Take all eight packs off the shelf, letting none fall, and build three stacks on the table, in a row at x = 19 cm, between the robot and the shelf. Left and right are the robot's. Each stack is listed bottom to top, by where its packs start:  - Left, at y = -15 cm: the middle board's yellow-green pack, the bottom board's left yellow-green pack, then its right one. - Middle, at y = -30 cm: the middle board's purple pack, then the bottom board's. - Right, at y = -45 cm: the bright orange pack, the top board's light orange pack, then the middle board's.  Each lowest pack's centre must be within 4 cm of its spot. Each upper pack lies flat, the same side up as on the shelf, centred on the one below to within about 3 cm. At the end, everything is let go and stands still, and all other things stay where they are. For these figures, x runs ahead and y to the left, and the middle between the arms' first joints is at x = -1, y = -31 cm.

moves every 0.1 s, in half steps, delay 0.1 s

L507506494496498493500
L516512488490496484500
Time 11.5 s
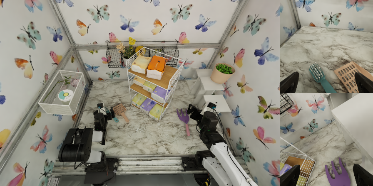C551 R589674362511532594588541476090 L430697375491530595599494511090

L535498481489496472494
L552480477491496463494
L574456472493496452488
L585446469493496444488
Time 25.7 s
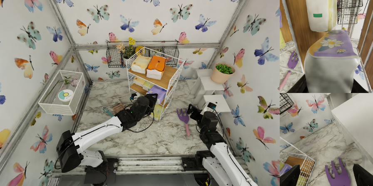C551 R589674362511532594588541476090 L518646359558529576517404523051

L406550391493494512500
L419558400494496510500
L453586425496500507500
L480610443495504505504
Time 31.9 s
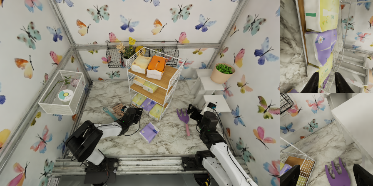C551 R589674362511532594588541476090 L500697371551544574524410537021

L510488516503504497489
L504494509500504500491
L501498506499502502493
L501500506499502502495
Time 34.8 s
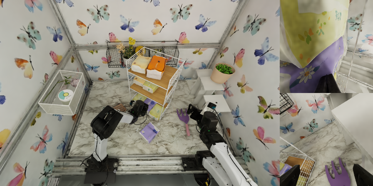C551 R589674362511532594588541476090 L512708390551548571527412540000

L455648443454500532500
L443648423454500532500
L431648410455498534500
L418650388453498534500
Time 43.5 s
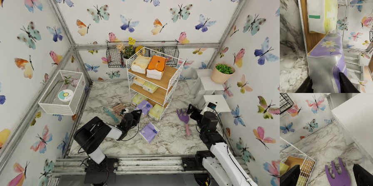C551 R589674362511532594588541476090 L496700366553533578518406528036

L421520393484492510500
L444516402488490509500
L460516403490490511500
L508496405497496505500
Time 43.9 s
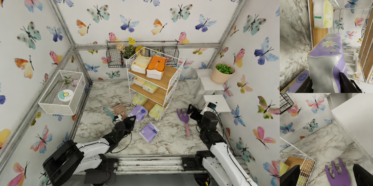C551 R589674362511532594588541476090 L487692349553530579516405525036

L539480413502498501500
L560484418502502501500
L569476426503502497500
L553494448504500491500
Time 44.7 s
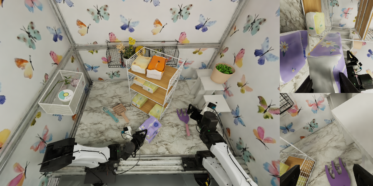C551 R589674362511532594588541476090 L506689325565523572515403517036

L490558500499496502500
L487534499
L487522499
L488510501
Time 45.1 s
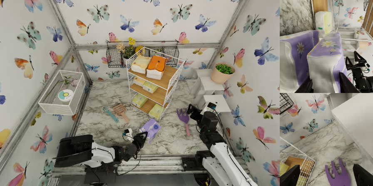C551 R589674362511532594588541476090 L507696325565524572516403518036

L487514499
L485522499
L485524499
L487520499
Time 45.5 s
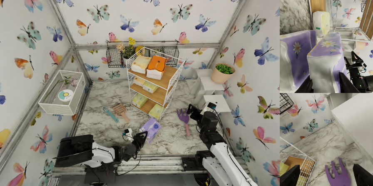C551 R589674362511532594588541476090 L507696325565523573515403517036

L493512498
L498504499
L498504500
L498504500
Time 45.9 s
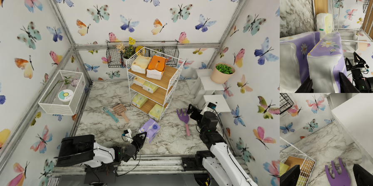C551 R589674362511532594588541476090 L506698325564524573516403518036

hold
hold
hold
hold
L500514500492502510514
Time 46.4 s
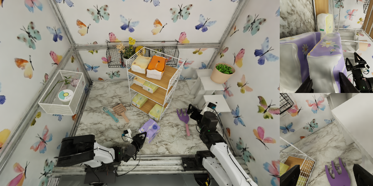C551 R589674362511532594588541476090 L505698325564524573516403518036

L498530500484502520500
L498528499476504528507
L500520498472504529500
L495512497469504532513
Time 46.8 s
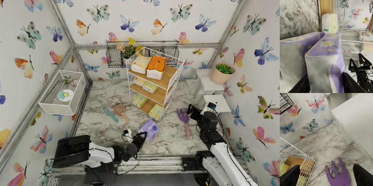C551 R589674362511532594588541476090 L505699325562532572521405524048

L490516494465504535513
L485518489462504538520
L480516486458502539514
L476510485459500536519
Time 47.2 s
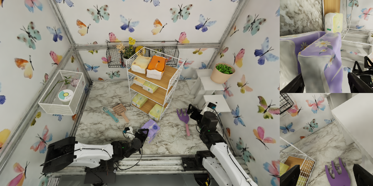C551 R589674362511532594588541476090 L507696326558547566530412536070

L472502484463498534512
L453506468476498528507
L435510452487498524500
L442480456495500515496
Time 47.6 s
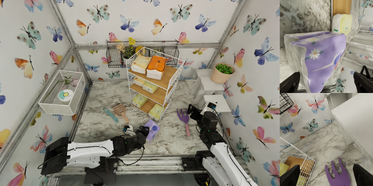C551 R589674362511532594588541476090 L504694323552561560539421547086

L456448469503500512495
L466414488511504512489
L479380491521510511492
L485386506537530524489
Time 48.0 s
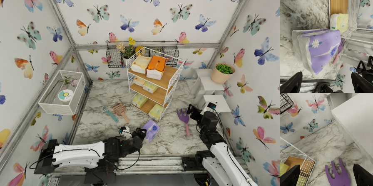C551 R589674362511532594588541476090 L501684319554559560539419544077

L484410520549544542492
L486438536563552559489
L492444545574558567493
L496444544577562572490
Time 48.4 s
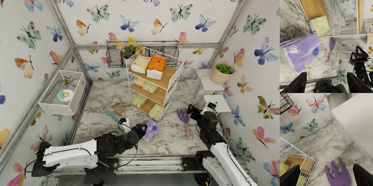C551 R589674362511532594588541476090 L501669324556552565559420512061

L501440545581564571493
L502436545582564575489
L502436545584564576493
L503432547585562578489
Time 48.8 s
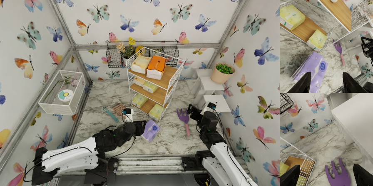C551 R589674362511532594588541476090 L499662333556547568581450469047

L505434548585562580493
L505432548588560584489
L505430548588558586492
L505428548591556587488
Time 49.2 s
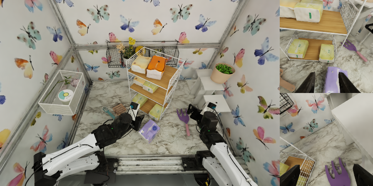C551 R589674362511532594588541476090 L498657341555543572581495441035

L506426550593554587492
L504424550593552589489
L504422550594550591492
L504420552595548595488
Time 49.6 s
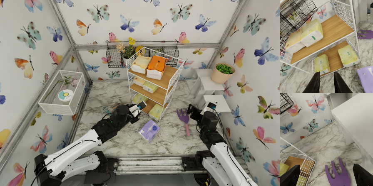C551 R589674362511532594588541476090 L496650352553536577551559437018

L504422552595544596492
L507428556592540593493
L512434557589536588500
L523440562570526559495
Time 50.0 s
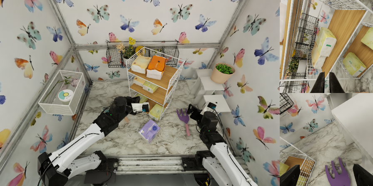C551 R589674362511532594588541476090 L495644362551529581504593464004

L535444568555518532500
L536458555534512512500
L530468538519508502500
L518466516513506495500
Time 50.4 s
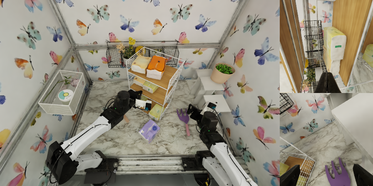C551 R589674362511532594588541476090 L499644371551524583488597480000

L510460506511506493500
L506462501509506494500
L504468501507506494500
L504470501505506495500
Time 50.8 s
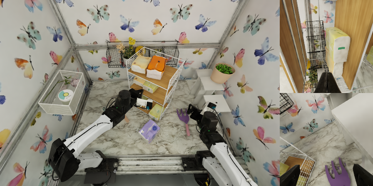C551 R589674362511532594588541476090 L500643373551521583488598483000

L504472499505506495500
L504476499503504497500
L504486499
L502494500
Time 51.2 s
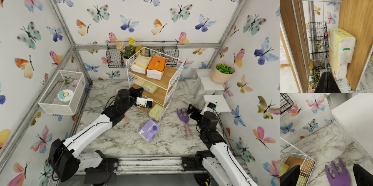C551 R589674362511532594588541476090 L501639373553518583490598485000

hold
L500506500
L498506500
L498506500
L498506500
L498506500
L498506500
L500504500
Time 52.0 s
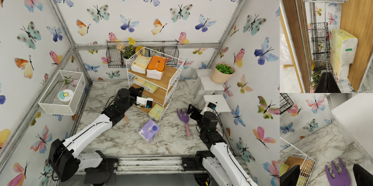C551 R589674362511532594588541476090 L501639373554518582490598485000

hold
hold
hold
hold
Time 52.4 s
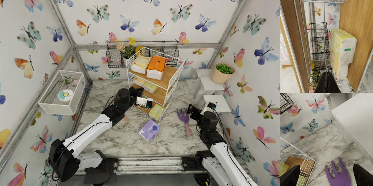C551 R589674362511532594588541476090 L501639373554519582489598485000

hold
L507496511503500497500
L515492521507500494500
L534496545509500494500
L546494565510500491500
L555492582512500491500
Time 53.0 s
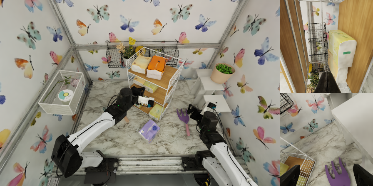C551 R589674362511532594588541476090 L505642379554519582489598484000

L558492587512500491500
L555490585510500491500
L555492582509502494500
L539512559500502500500
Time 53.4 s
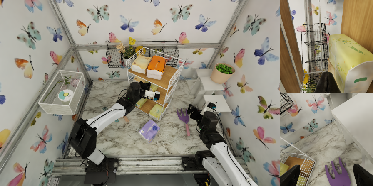C551 R589674362511532594588541476090 L515646393553518583490598485000

L525534535491502506500
L505578503477502516500
L491616481463502525500
L483640471454502532500
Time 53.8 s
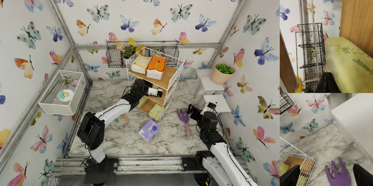C551 R589674362511532594588541476090 L517651398552524582486597480000

L477662464445502538500
L474682459436502542500
L470708454427502548500
L470728452424502551500
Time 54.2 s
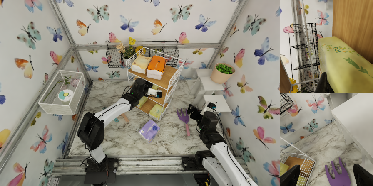C551 R589674362511532594588541476090 L517652397551531580482595475000

L467750448420502554500
L467754446422502552500
L465756447424502551500
L458758436425502549500
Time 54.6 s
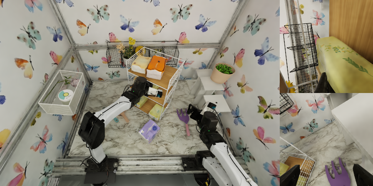C551 R589674362511532594588541476090 L517653397550536579479593471000

L449760424427502548500
L439756408429500548500
L427748392429500548500
L414748373424500553500
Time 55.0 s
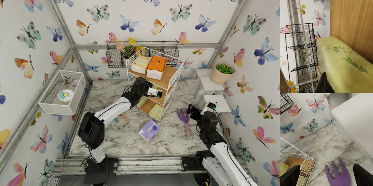C551 R589674362511532594588541476090 L516652396551532580482595474000

L407752362419500556500
L405756360417500559500
L402756359418498561500
L409754370418498561500
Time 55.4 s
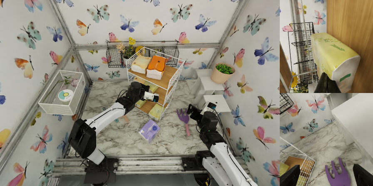C551 R589674362511532594588541476090 L509653387551532580481595473000

L414750383419498558500
L438722412428498552500
L458684438440498543500
L474618461459498528500
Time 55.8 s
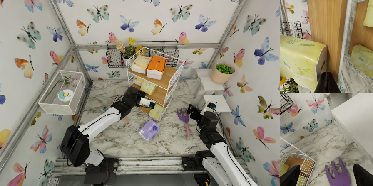C551 R589674362511532594588541476090 L502668378545552573470585457000

L492530483488500509500
L506450501510500491500
L515398513524500482500
L521362520535500473500
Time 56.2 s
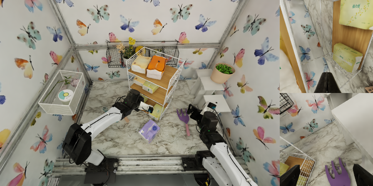C551 R589674362511532594588541476090 L501672377542558570466581452000

L522340524540500470500
L521356518537500473500
L518378514531500476500
L504434491515504486507
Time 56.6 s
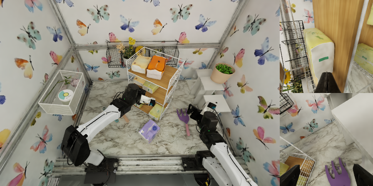C551 R589674362511532594588541476090 L505651382548540578477592467000

L493478469501508496507
L471492439494510501518
L453500415491514504515
L447502408491514504522
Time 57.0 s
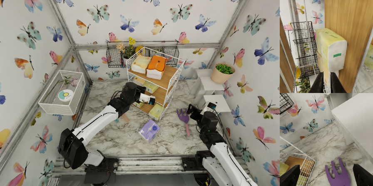C551 R589674362511532594588541476090 L502647376551538577478593469018

L445502415492512502515
L464514445498508499526
L482530469503506497519
L502552493503506497533
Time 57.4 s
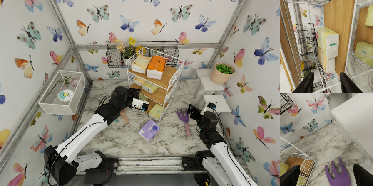C551 R589674362511532594588541476090 L495644367553537576478593470046

L513558509507504494524
L513550509505504495521
L510548506501504498510
L507530502501504498505
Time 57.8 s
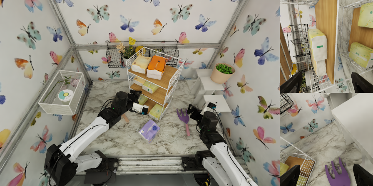C551 R589674362511532594588541476090 L495654367554538576477593470081

L504516499
L504508499
L503510497
L503512497
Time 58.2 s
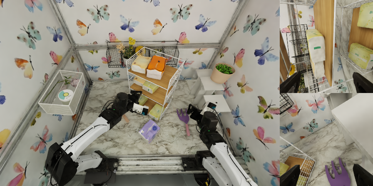C551 R589674362511532594588541476090 L496655368554537576478593471084

L503514497
L501512498
L501504498
hold
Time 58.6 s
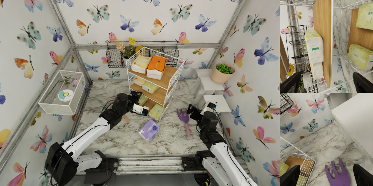C551 R589674362511532594588541476090 L496657368555537575477593471084

hold
hold
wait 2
L500474500505500495494
L502448500510502491494
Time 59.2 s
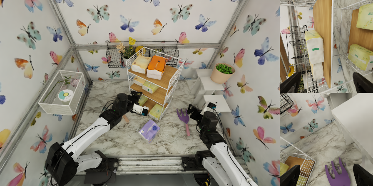C551 R589674362511532594588541476090 L496656368555536575478593471082

L504414499517504486488
L501384498524506480488
L502358500531506476488
L500352500533506476488
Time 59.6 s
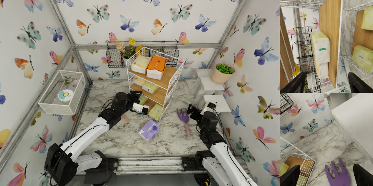C551 R589674362511532594588541476090 L497650368558531575481595476066

L513388520528504479488
L521422538522502482488
L536464563516500488488
L545492584510498491488
